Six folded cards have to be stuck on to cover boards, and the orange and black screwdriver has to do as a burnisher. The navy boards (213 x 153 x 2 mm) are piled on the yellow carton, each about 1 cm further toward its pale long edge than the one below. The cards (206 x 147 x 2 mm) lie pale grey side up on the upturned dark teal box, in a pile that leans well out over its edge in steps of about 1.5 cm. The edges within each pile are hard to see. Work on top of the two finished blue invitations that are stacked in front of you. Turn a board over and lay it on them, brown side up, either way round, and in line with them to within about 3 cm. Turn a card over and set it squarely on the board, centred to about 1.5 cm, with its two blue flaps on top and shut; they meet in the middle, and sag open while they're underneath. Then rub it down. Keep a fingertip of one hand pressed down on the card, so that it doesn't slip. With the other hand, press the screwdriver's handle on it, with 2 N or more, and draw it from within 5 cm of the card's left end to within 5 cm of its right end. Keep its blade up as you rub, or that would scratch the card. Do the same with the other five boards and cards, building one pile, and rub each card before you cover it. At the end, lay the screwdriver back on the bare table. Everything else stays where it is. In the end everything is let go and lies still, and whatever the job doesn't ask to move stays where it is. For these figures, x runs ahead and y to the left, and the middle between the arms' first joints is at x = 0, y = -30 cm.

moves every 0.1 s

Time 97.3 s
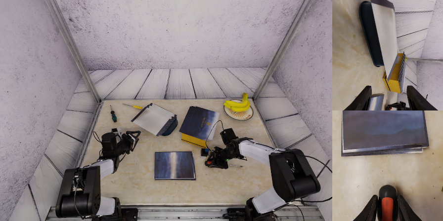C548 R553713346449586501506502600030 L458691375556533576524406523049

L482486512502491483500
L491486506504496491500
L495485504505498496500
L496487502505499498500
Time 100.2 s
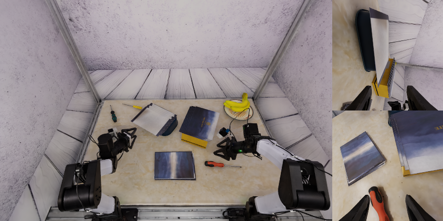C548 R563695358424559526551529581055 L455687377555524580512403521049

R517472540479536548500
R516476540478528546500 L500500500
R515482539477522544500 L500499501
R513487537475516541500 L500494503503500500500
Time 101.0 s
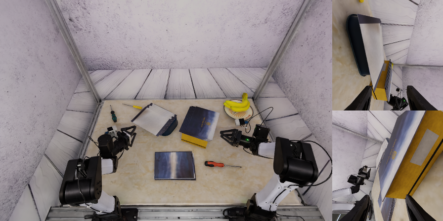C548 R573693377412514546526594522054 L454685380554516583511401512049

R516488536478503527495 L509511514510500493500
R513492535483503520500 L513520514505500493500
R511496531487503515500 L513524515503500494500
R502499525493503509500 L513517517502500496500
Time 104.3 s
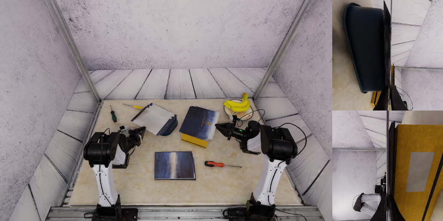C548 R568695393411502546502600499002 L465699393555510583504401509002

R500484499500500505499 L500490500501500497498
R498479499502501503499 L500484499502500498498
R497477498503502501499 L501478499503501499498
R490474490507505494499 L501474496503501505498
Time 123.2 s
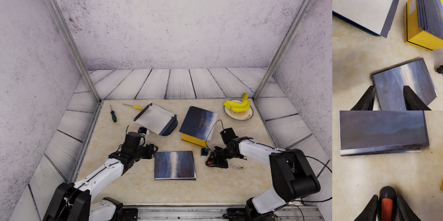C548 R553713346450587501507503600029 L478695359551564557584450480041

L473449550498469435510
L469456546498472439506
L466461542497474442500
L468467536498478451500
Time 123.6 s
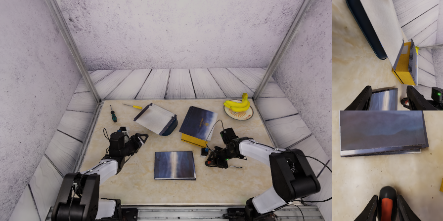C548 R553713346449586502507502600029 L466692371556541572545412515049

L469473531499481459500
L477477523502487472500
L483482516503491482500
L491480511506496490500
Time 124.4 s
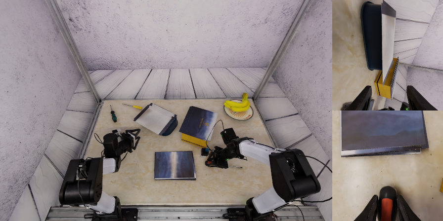C548 R553713346449586502506502600029 L459691378555529579512404527049

L496486505506499501500
L497487505506500501500
L498488504505500501500
L499490503504500501500
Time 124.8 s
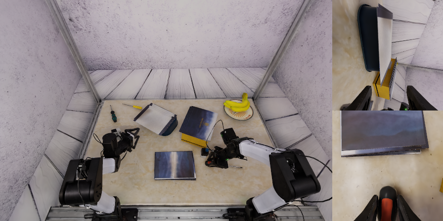C548 R553713346449586502506502600029 L458690378554527580511404524049

L499492503503500501500
L500493503
L500494502
L500496502
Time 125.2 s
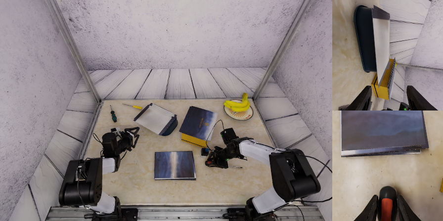C548 R553713346449586502506502600029 L458688379554525580512403522049

hold
hold
hold
hold
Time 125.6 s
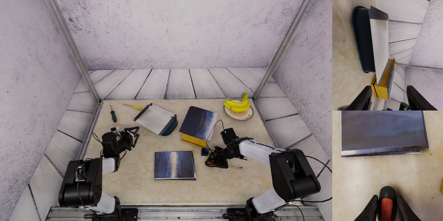C548 R553713346448586502506502600029 L458687379554524580512403521049

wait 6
R500500501500500500514
hold
R500501499500499500526
R500503497499499499515 L499502500
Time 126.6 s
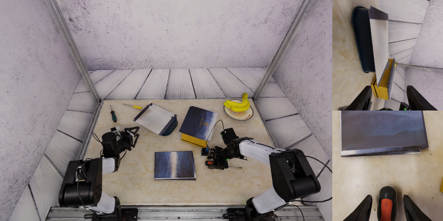C548 R553713346448586502506502600051 L458687379554524580512403521049

R503497490496499500508
R506491483492498500500
R504472494492506509500
R500452510494514518500
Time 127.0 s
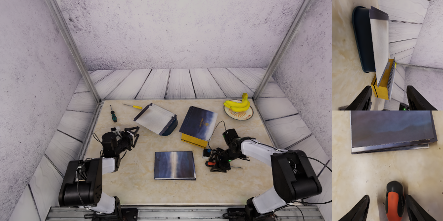C548 R555710343446584497510509599055 L458687379554525580512403522049

R500444532494527530500
R501445544491536539500
R507458546484541545500
R510466549480542549500
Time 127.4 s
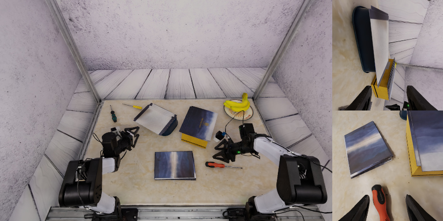C548 R561697355424562517541526587055 L458687379554525580512403522049

R513476546476537549500
R515481544473532548500
R514481543474525544500
R513479542475520540500
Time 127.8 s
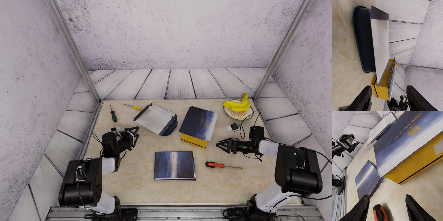C548 R567696366412533535548568555055 L458688379554525580512403522049

R511480540477514535500 L500496501503500500500
R511481538478511532500 L500491503505500499500
R511482537479509528500 L501487507510499498500
R511483535479507525500 L503483510515499497500
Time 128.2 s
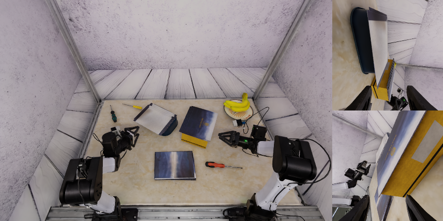C548 R571695376410515541528592527055 L458687380554522581512402519049

R511484534480506523494 L506491513515499495500
R512484534481506522494 L508499513515499494500
R511487534485506518500 L511513513510499493500
R509489532489506514500 L513520512506499494500
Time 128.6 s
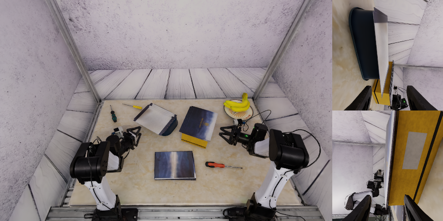C548 R573696383411506544508600501050 L460695384555516582508401514049

R501491528496505508500 L513514515504499495500
R493495525500504504500 L513505518504499497500
R486498521503504501500 L513497520505499497500
R481501520504503500500 L514497519504499498500
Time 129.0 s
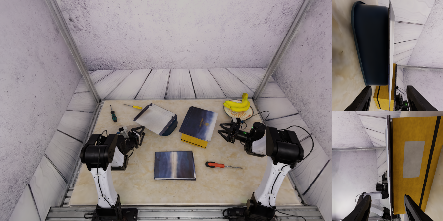C548 R571696388411504545501600494050 L464700390556514582506401512049

R481501517505502499500 L513500515502499498500
R485501517506503499500 L511500512
R490500515506503498500 L508500507
R493499514506503498500 L506501505
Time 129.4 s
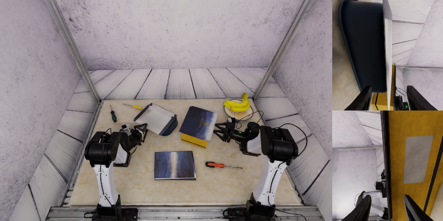C548 R566697389410504543501600494050 L467699394556512582506401510049

R496498513506503498500 L504502501
R498499512505503499500 L503502500
R499500511505504499500 L503502499
R499500510505503499500 L503502499
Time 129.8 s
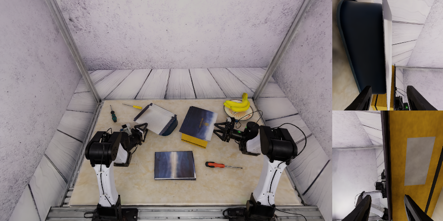C548 R566697390410504544501600494050 L468699395556512582506401510049

R499499510506503498500 L503502499
R499498510506503498500 L502502498
R499498508505503499500
R499498506504502499500
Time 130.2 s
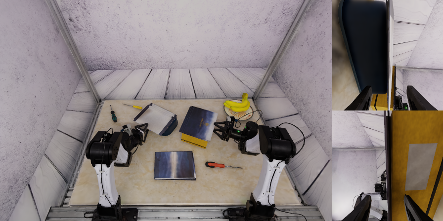C548 R565697391411503545502600497050 L468700395555512582505401511049

R500499503503501499500
R501499502
hold
L501501498
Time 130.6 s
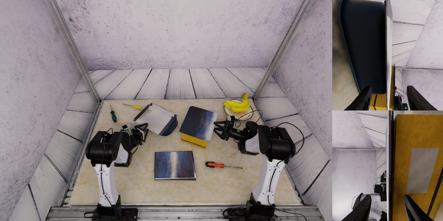C548 R566697392411503546502600499050 L468700395555511583504401511049

L501501499
L500501499
hold
hold
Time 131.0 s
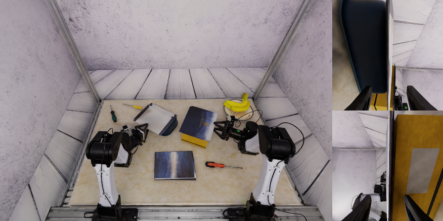C548 R566697392411503546503600499050 L468700395555512582505401511049

hold
hold
R500500499499500500460 L500500500501501500460
R500500499499500500460 L500500501501500500460
R500500500499500500468 L500500501501500500468
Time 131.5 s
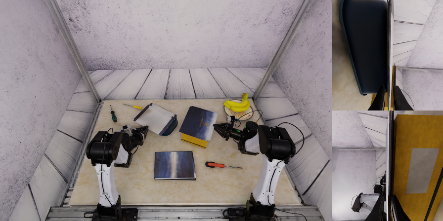C548 R566697392411503546503600499007 L468700394555512582505401511006

R500500500499500501489 L500499501501500500489
hold
hold
hold
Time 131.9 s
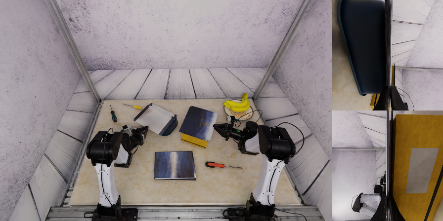C548 R566697392411503546502600499002 L468700395555511583504401510002

hold
R500498500 L500500501
R500497500
R500490500500500502499 L500494501501500498498
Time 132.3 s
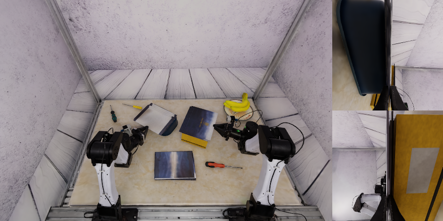C548 R566696392411503546502600498002 L468700395555511583504401510002

R500483500501501504499 L500488501502500497498
R498479500502502503499 L500482500503500498498
R496476500503503501499 L500477500503500499498
R488474492505504495499 L499472496504501507498
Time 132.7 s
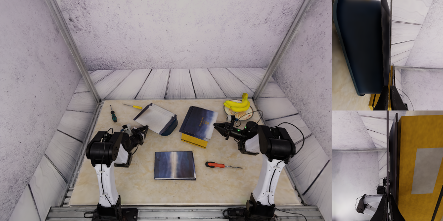C548 R565694392412501548499600496002 L468697395555510583504400509001

R480469483507503489499 L498470493504501514498
R474463474512501483499 L496466484504501523499
R474464470515500479499 L494467478504501529499
R478474468516500476499 L491471471503500532499
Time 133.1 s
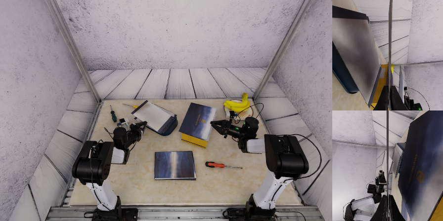C548 R558681386412505548510599508002 L468685392555512583519402501001

R481484466515501473499 L489478469502500534499
R485493465515502469499 L486488466500499537499
R488497463515503465499 L485492464499499539499
R491500462517503459499 L483492463500499542499
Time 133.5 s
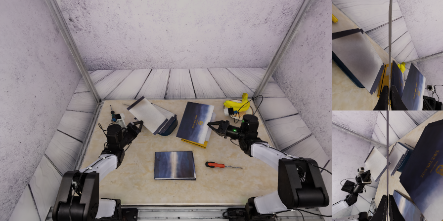C548 R551670376417520552539587529002 L464672382548523585553415493001

R494502461518503453499 L482489464501500545499
R495500462521502448499 L482481465504502552499
R496493464523502445499 L482475465506503558499
R496488466525500445499 L483472466508504564499
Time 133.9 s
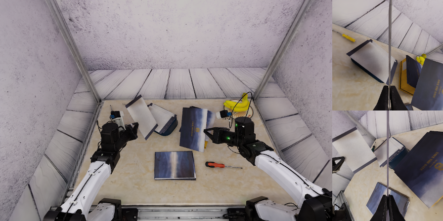C548 R544665363430543558571553547002 L460662372535534587585449486001

R497487468525500446499 L482472468509505569499
R500491471524501448499 L484485472505506571499
R502494473523501449499 L485495475502505573499
R503496474523501449499 L486513476496505573499
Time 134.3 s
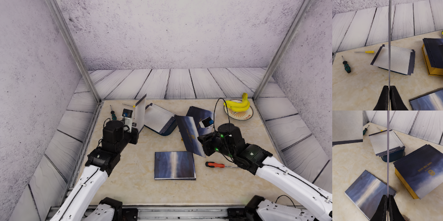C548 R535661351449557564579503561002 L460655365518544588596512475001

R504496474524501449499 L484522477491505573499
R498502473525498447499 L481527478488504571499
R493509470524495444499 L479527479486504570499
R482519468525490443499 L479521478488504563499
